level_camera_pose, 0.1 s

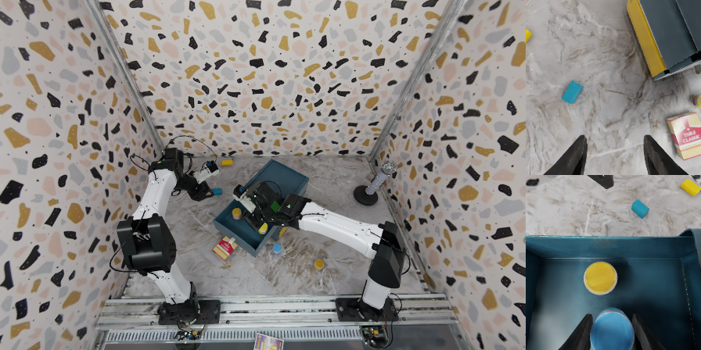R -45 687 391, -52 76 39, 59 -1 81, 34. L -210 704 509, 46 83 32, 59 -1 -81, 53. Camera 885, 1 77 64, 100 -1 0
R489672348448576539559499581034 L448676377546583532559499419053

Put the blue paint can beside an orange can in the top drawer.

R488673348445572541559499581000
